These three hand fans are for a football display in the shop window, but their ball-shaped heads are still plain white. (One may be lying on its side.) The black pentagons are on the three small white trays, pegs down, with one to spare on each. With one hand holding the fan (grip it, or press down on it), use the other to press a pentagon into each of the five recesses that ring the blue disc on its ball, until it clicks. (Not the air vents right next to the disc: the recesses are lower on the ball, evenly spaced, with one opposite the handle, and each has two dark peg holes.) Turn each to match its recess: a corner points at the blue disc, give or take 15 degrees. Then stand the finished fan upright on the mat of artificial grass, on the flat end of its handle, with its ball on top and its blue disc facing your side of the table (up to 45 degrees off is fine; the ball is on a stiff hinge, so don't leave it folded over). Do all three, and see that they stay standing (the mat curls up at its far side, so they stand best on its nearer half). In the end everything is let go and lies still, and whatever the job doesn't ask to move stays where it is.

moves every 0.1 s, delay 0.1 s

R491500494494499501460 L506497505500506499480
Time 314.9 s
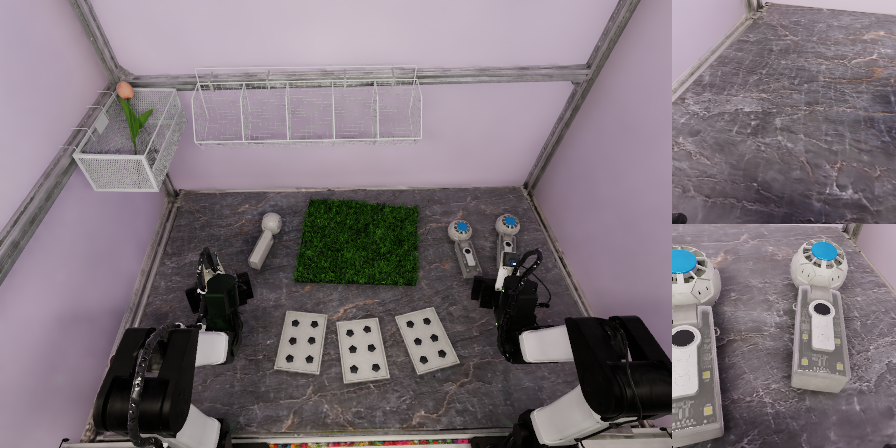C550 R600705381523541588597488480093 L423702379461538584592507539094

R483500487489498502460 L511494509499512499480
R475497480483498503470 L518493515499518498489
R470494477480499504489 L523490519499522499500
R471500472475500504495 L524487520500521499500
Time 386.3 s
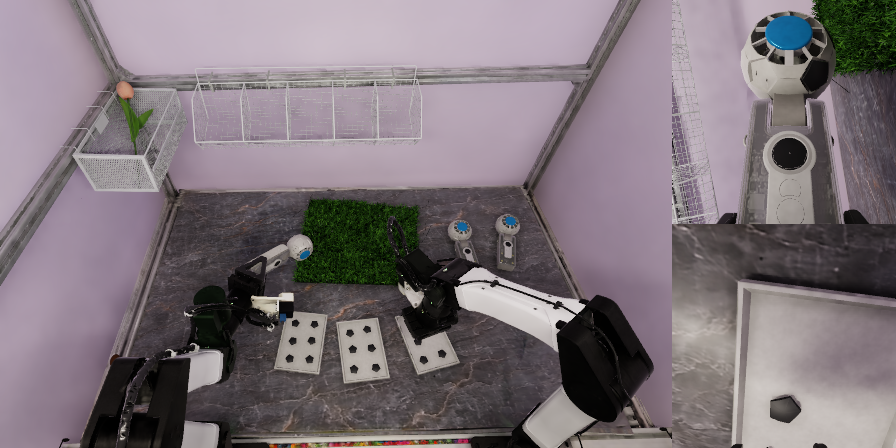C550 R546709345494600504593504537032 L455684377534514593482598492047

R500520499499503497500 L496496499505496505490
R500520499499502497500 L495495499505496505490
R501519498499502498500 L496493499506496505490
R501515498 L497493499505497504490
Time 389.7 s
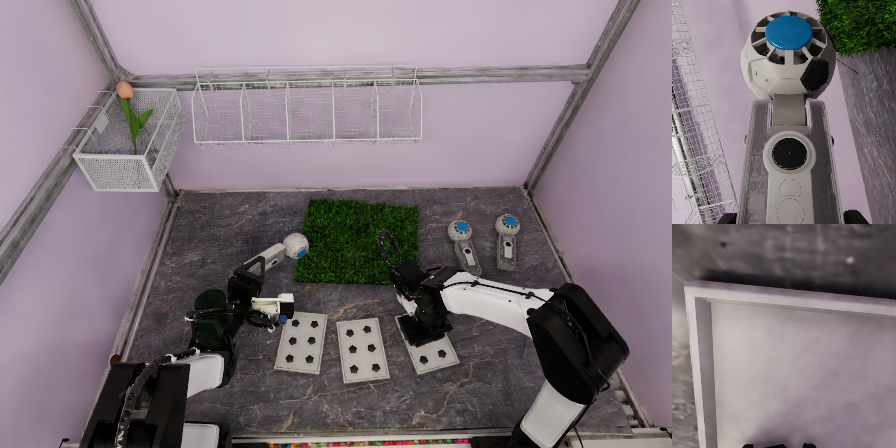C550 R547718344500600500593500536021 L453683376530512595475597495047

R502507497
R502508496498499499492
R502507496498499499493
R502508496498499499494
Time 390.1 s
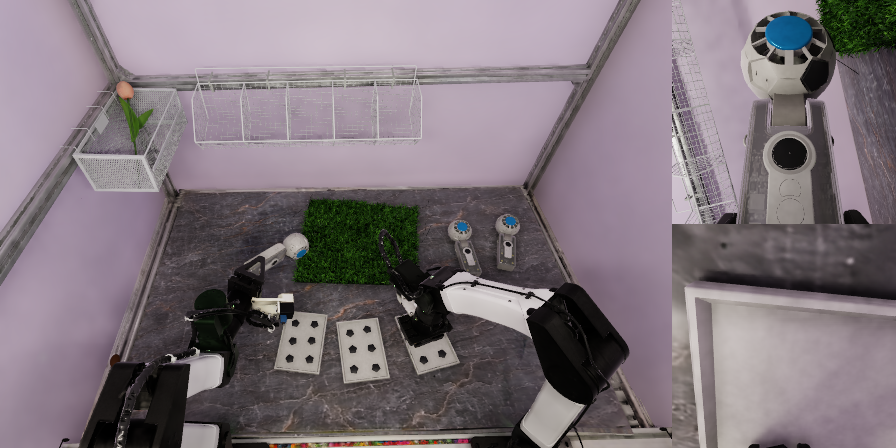C550 R547718344500600500593500536018 L454683376530512595475597495047

R502508496498499499504
R502507496
R501502498
R500497499
R500486499498501501500
R499475501498503502500
R493461507496510507500
R486449513496516511500
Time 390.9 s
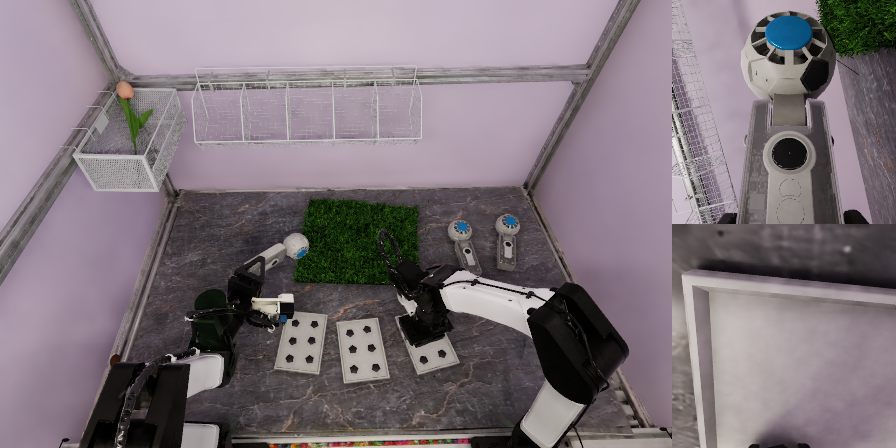C550 R547716344501600498594500535018 L454683376530512595475597495047

R479445518495520514500
R475447517493522515500
R472453517491523515500
R470460517489523515500
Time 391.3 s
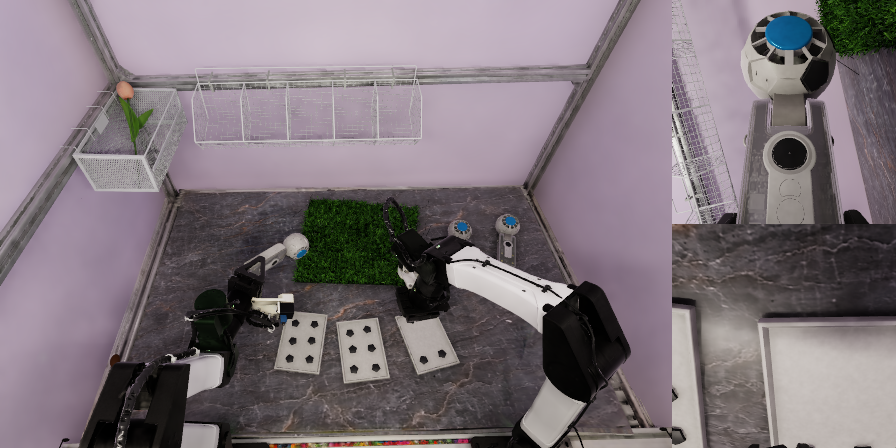C550 R540701352488599498598513518018 L454683376530512595475597495047

R469465518488524515500
R468464519488524515500
R466464521489524515500
R464464523490524516500
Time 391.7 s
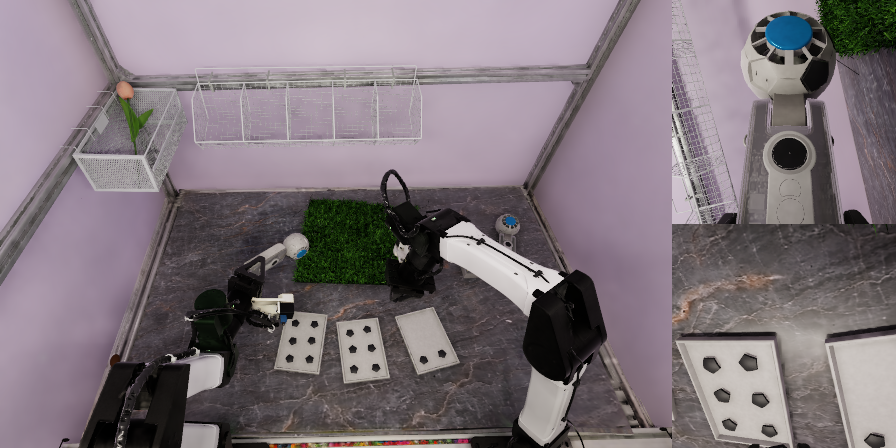C550 R530691359474596494596526495018 L454683376530512595475597495047

R465467522490523515500
R465469521490522515500
R473475515491518512500
R473476516492518512500
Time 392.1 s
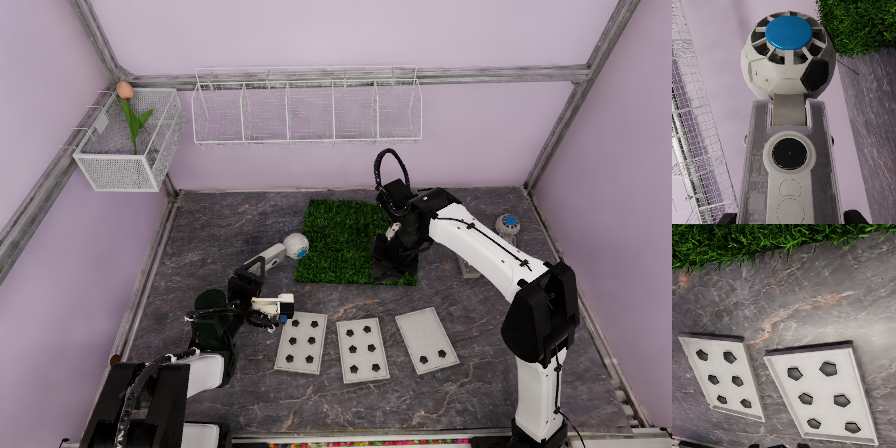C550 R519684367460592495589537473018 L454683376530512595475597495047

R471475518492518513500
R474477517494516512500
R471478519494516512500
R468477522494517513500
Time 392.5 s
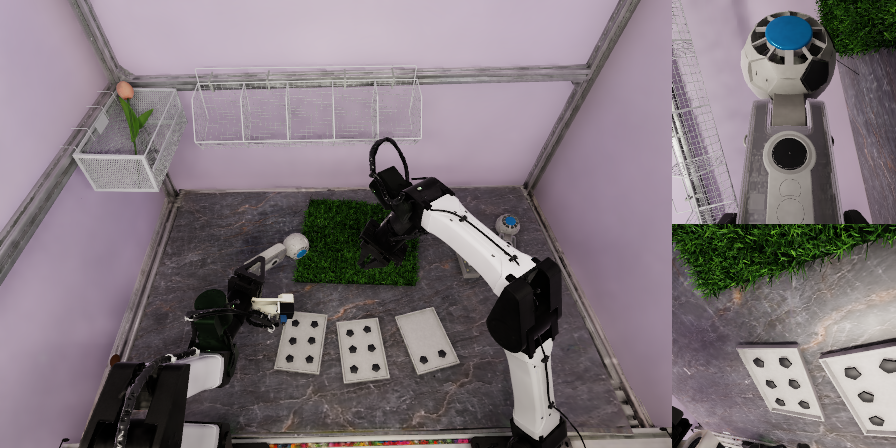C550 R512680373452588497579542456018 L454683376530512595475597495047

R470478521495515512500
R467479520495515513500
R464480521495517513500
R468481519496514512500
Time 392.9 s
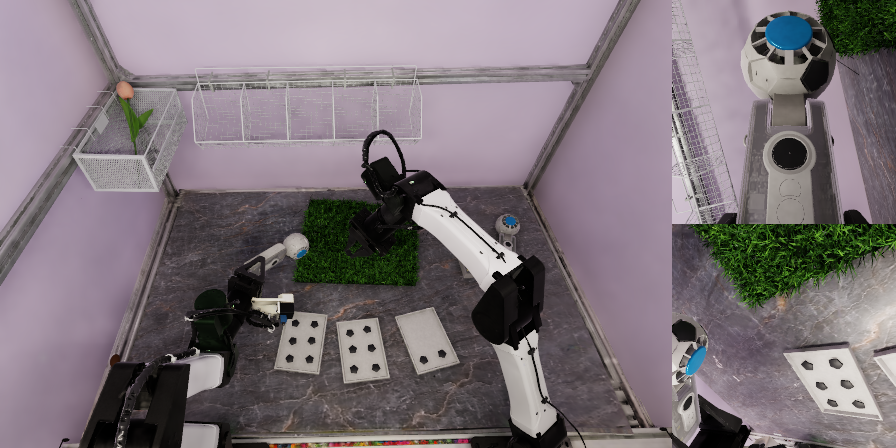C550 R502676380444583501566545440018 L454683376530512595475597495047

R465484520496515513500
R466486520496515513500
R466487521497515513500
R469491517499512512500
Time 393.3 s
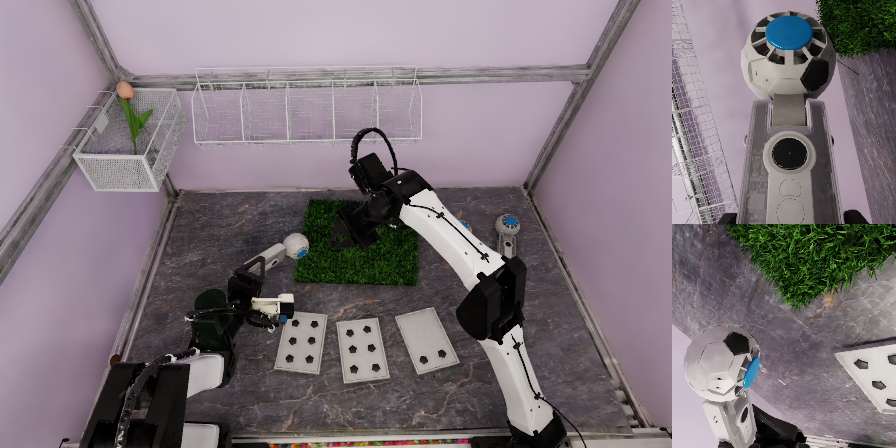C550 R493676386438578506552547428018 L454683376530512595475597495047

R474493513500509511500
R478495511501507509500
R481495510501506508500
R484493509502504507500
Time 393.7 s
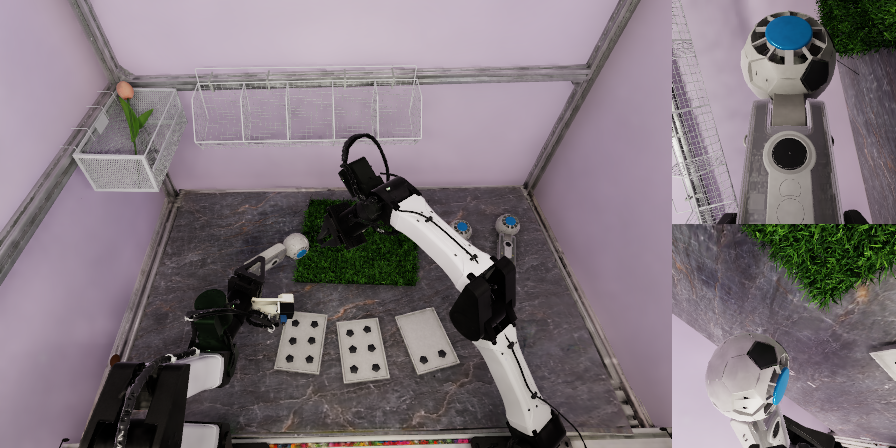C550 R488678387435575509544547423018 L454683376530512595475597495047

R486496509502504506500
R487499508502503505500
R487501508502503505500
R487500508502503505500
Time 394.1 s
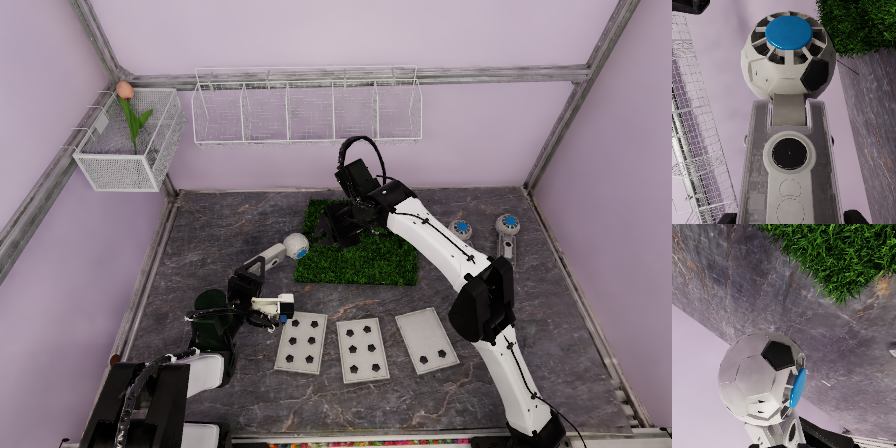C550 R485679388433573511539548421018 L454683376530512595475597495047

R489498507502502504500
R492495507503501504500
R494494506503501503500
R495493506503501503500
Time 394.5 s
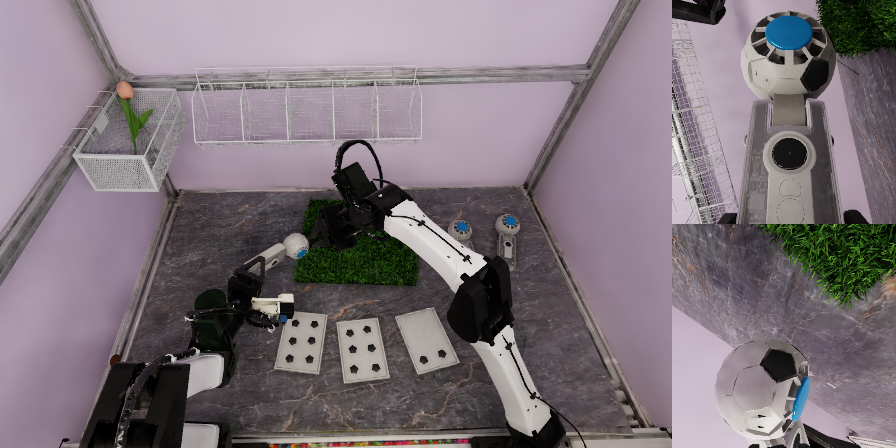C550 R483680389432572512537548421018 L454683376530512595475597495047

R496493505503500503500
R495493505503500503500
R496494504503500502500
R497495503
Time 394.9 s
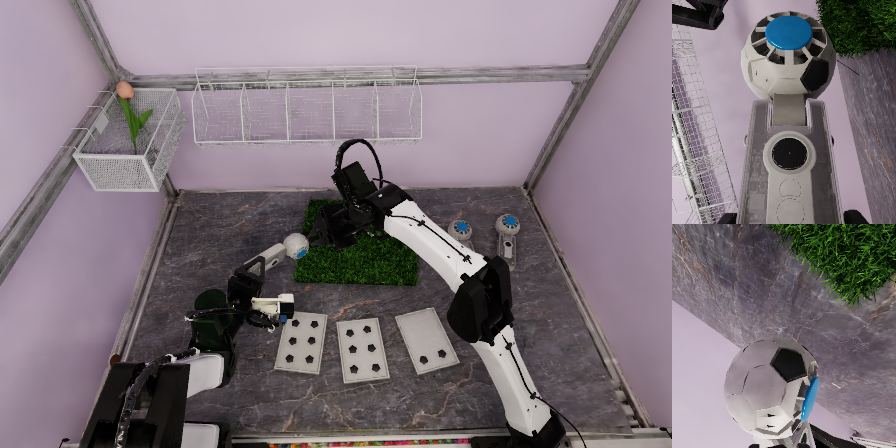C550 R483679390431572513536549421018 L454683376530512595475597495047

R498496501
R499497501
R499497501
R499498501
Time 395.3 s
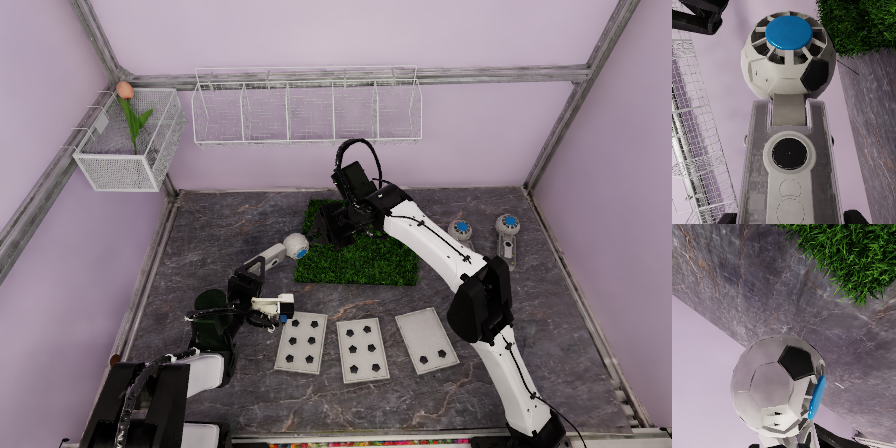C550 R482679390431571514536550422018 L454683376530512595475597495047

R500498500
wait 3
R499502499
R498504497
R498505497
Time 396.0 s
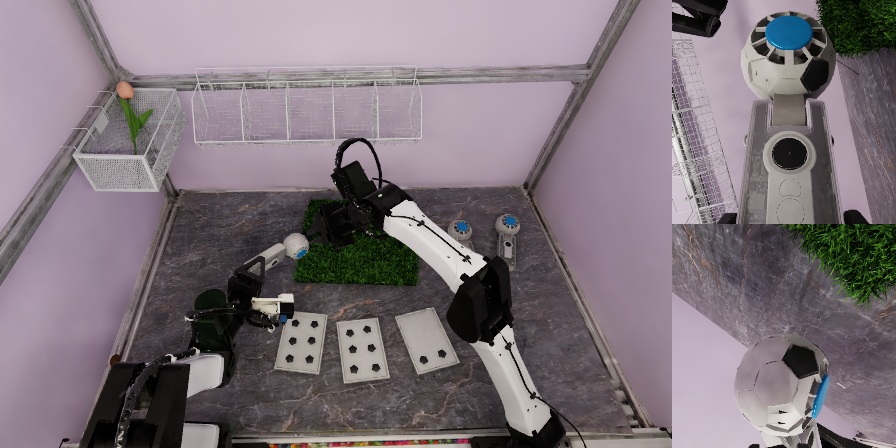C550 R482678390430570515536551422018 L454683376530512595475597495047

R497507497
R497504499
R497502501
R499502501
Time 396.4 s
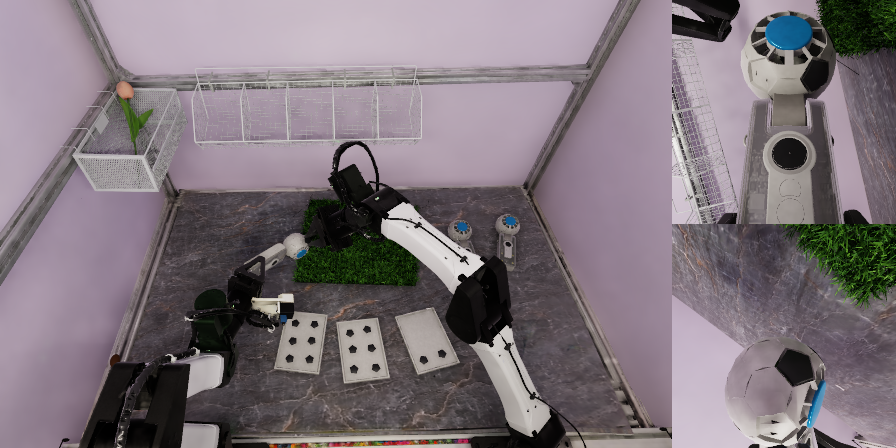C550 R481680390431571514536551422018 L454683376530512595475597495047

R500503500
R500503500
R500503500
R500503500
R500503500
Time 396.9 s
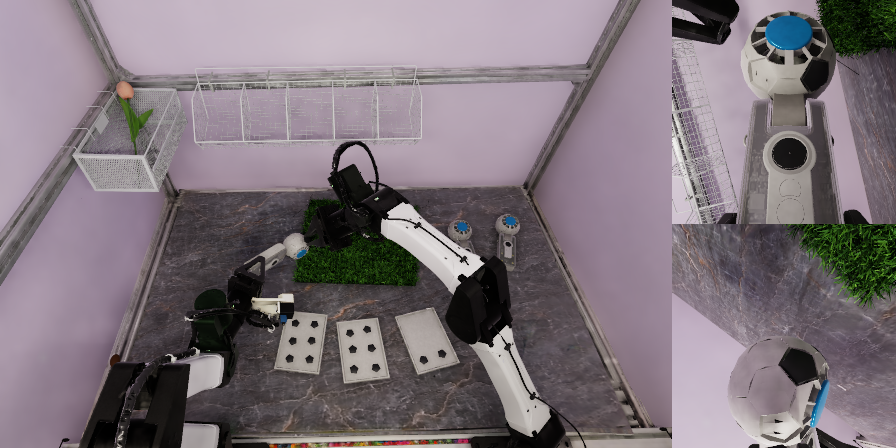C550 R480680390430570514536551422018 L454683376530512595475597495047

R500503500
R500503500
R500503500
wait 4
R500502499
R499503500
R498504500
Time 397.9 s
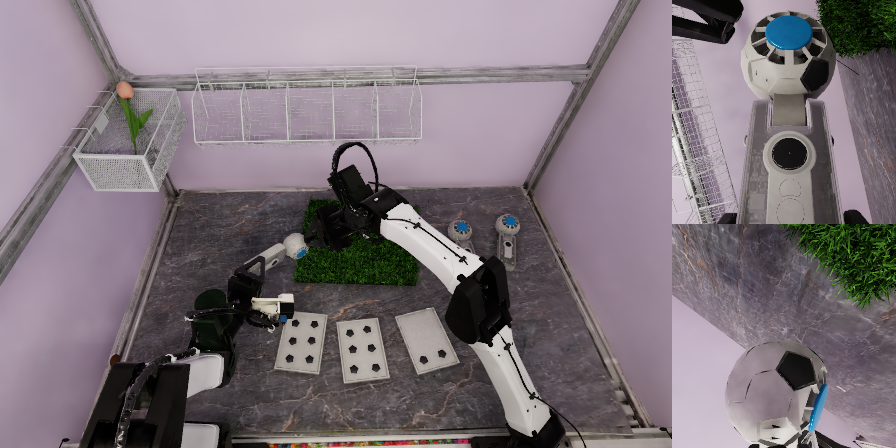C550 R480681390431571514536551422018 L454683376530512595475597495047

R497503500
R497503500
R496503501
R496503501
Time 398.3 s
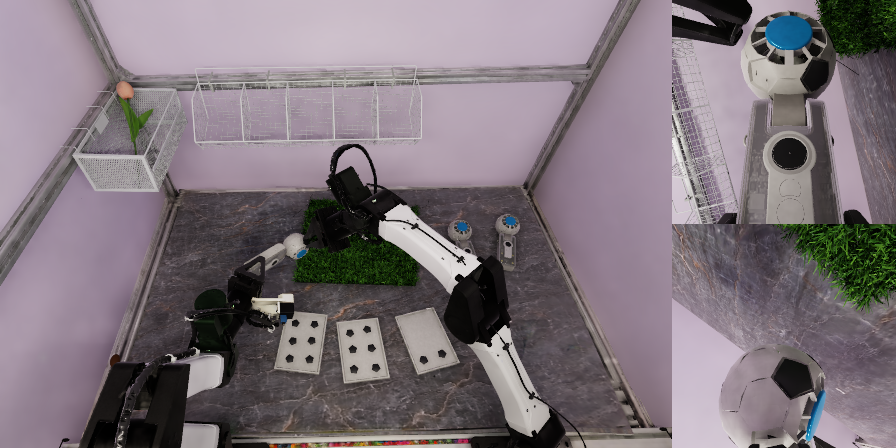C550 R479682390431571514536551422018 L454683376530512595475597495047

R495505501
R494505501
R492505501
R491505502 L501497500
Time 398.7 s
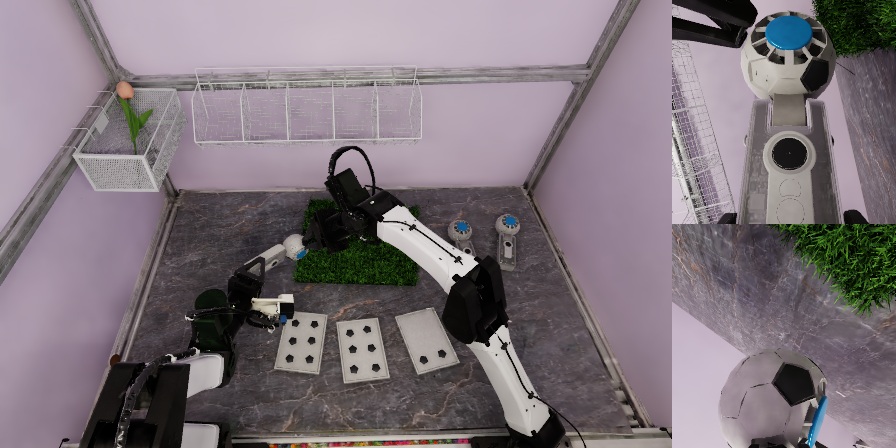C550 R478684390431571514536551422018 L453684376529514595475597493047

R492504501 L501496500
R494503500 L502496500
R497501499 L502496500
R497500499 L502496500
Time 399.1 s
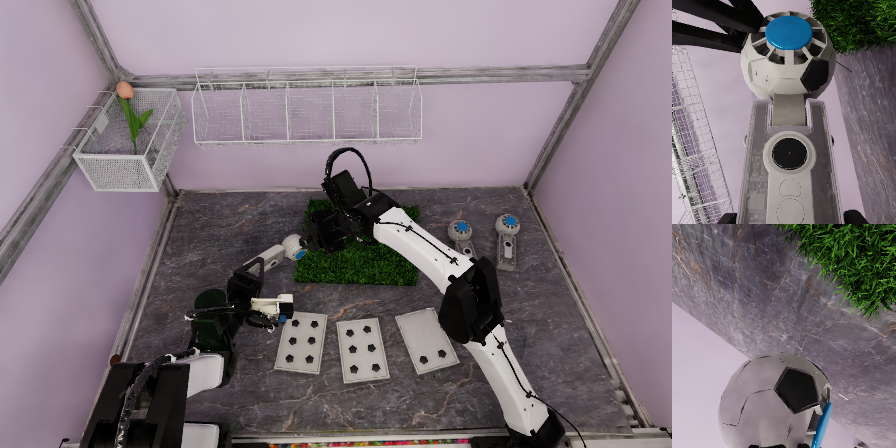C550 R477685391431571514536551422018 L453684376529514595475597493047

R497500499 L502496500
R501498499 L502496500
R505497500 L503497500
R507497498 L503497500
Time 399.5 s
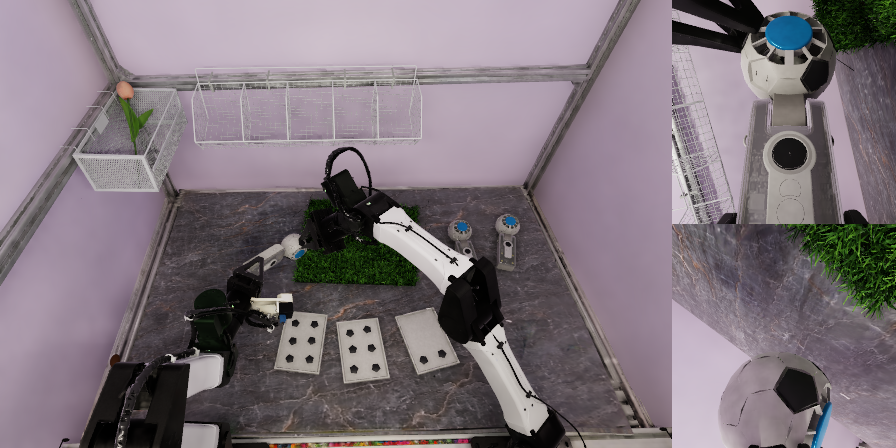C550 R477684391430570514536551422018 L453684376528514595475597493047

R508496497 L503497500
R508497498 L503497499
R508496498 L503496499
R508494498 L503495499
